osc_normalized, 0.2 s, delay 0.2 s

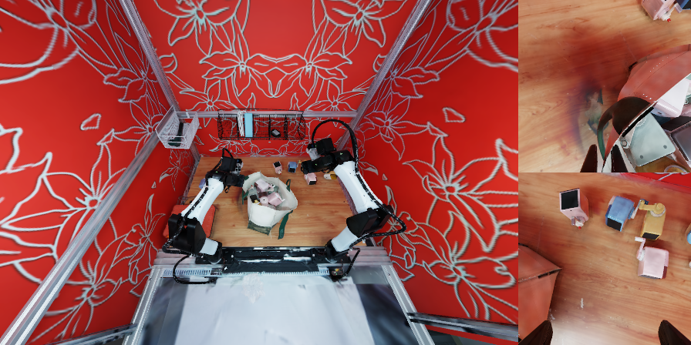R 388 -207 273, 53 13 -84, 25 -97 1, 83. L 354 180 198, 51 -29 -81, -32 -94 13, 10. Camera -149 80 879, 64 -1 -77, -1 -100 1

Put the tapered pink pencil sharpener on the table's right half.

[-0.212, 0.252, 0.038, 0.004, 0.005, 0.225, -0.83, 0.000, 0.000, 0.000, 0.000, 0.000, 0.000, 1.00]
